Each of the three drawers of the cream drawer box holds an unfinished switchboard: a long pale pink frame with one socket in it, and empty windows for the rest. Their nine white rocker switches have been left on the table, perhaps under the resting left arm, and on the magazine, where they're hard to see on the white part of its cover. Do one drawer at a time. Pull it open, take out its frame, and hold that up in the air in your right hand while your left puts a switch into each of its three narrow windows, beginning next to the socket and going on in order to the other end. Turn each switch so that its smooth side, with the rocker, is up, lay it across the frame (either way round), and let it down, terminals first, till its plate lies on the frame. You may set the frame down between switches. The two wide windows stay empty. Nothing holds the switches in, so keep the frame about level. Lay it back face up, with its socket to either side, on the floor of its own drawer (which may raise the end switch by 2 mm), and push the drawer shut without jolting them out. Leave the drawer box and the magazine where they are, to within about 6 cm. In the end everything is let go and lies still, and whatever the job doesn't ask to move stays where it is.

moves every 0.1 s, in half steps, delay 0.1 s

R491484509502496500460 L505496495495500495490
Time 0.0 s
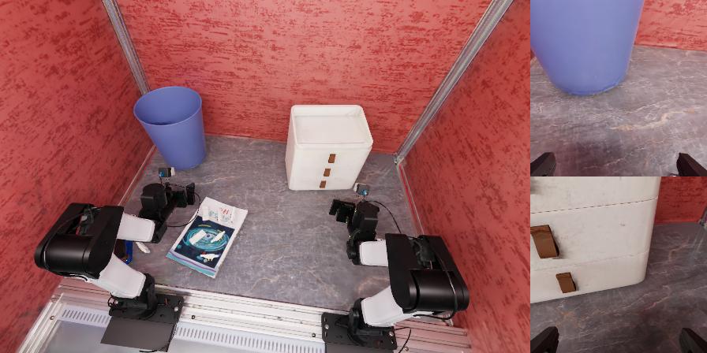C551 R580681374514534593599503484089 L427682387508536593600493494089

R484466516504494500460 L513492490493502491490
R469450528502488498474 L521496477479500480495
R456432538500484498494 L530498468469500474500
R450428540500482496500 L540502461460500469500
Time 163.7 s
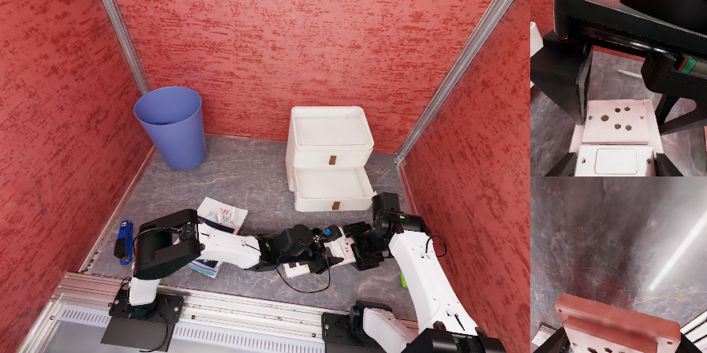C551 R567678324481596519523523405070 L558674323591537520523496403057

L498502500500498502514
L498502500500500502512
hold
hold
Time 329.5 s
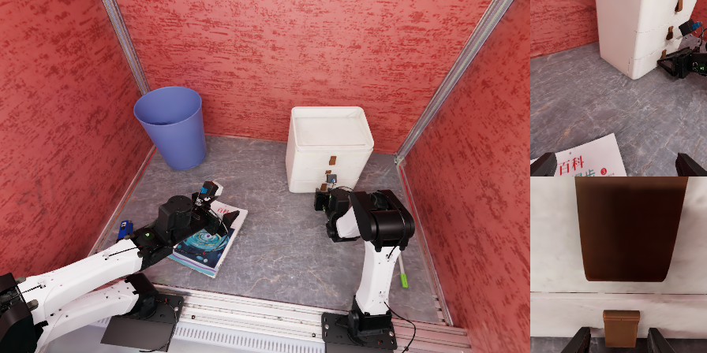C551 R563699397496538592600499505041 L475662353561538570576496436088

R501480522510498503500
R501480522510500503500
R501480522510500503500
R501480506510498503500
R502480486508498503500
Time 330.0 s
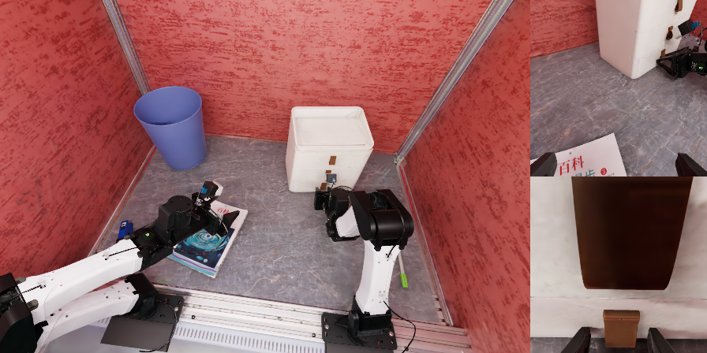C551 R563699398496537593600499505041 L475662353561538570576496436088

R502482469508500503500
R503486455506500501500
R502494449
R502492451
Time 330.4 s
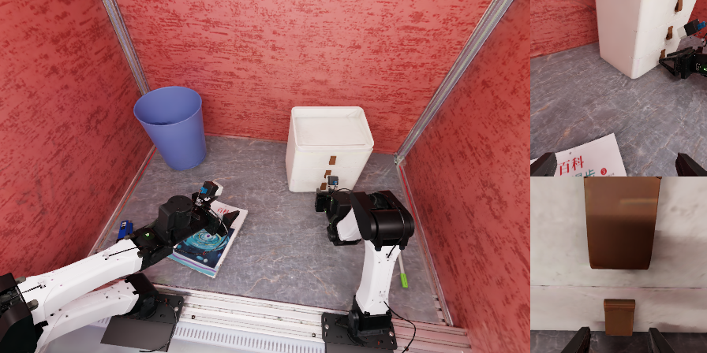C551 R563698393495534594600500505041 L475662353561538570576496436088

R501490458
R501494460
R501500462
R500504464
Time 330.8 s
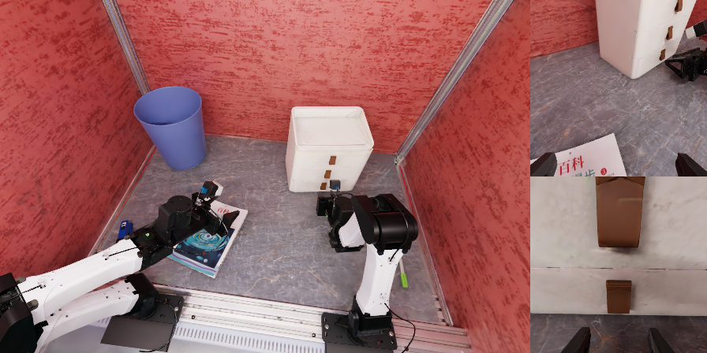C551 R564696389495532595600500505041 L475662353561538570576496436088

R500504466
R500504466
R500502466
R500504466
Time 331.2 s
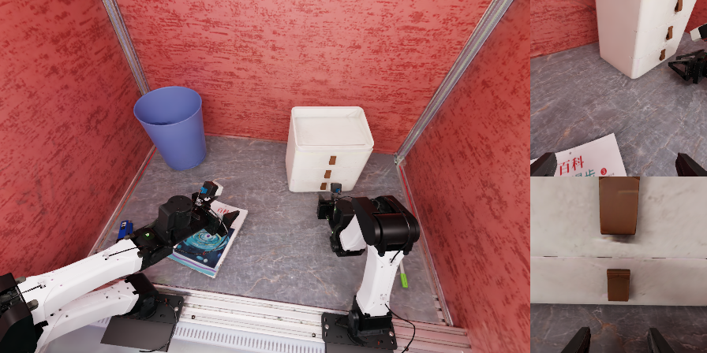C551 R564696386495532595600500505041 L475662353561538570576496436088

R501504472
R499506478
R500506482
R500506482
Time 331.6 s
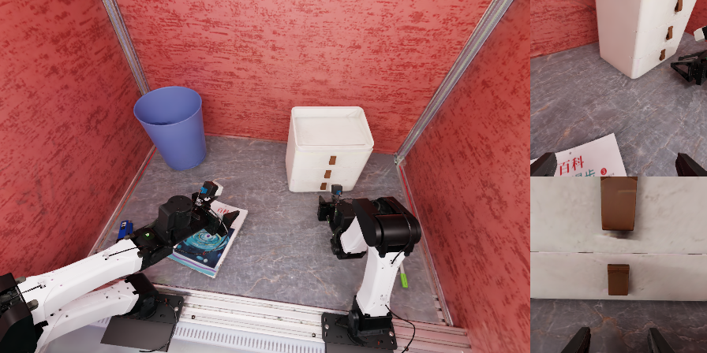C551 R564696385495531595600500505041 L475662353561538570576496436088

R500508482494500501500
R500508482494500501500
R500508486494500501500
R499506492
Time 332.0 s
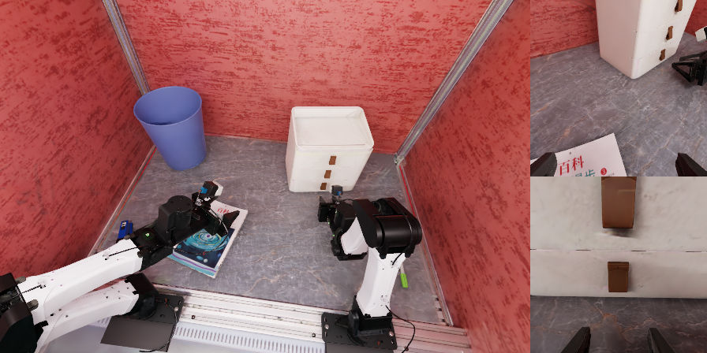C551 R564695384495531595600500505041 L475662353561538570576496436088

R499508494
R499510494
R502510496
R502506498
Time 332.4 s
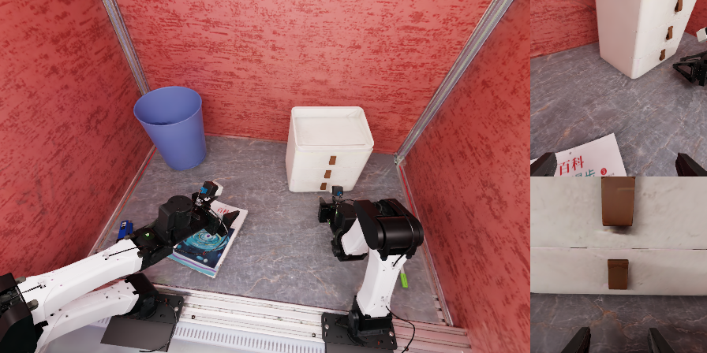C551 R564696383495533594600500505041 L475662353561538570576496436088

hold
hold
hold
hold
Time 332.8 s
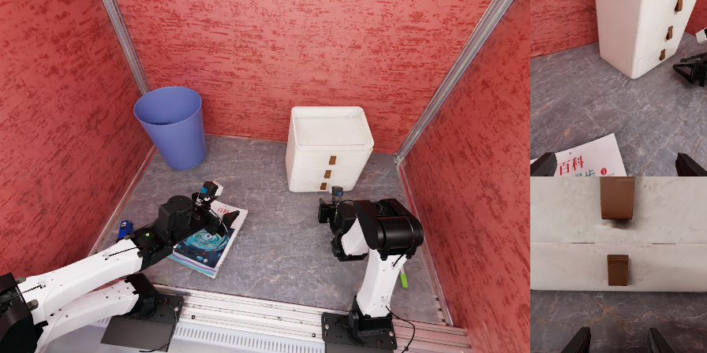C551 R564696383495534594600500505041 L475662353561538570576496436088

hold
hold
hold
hold
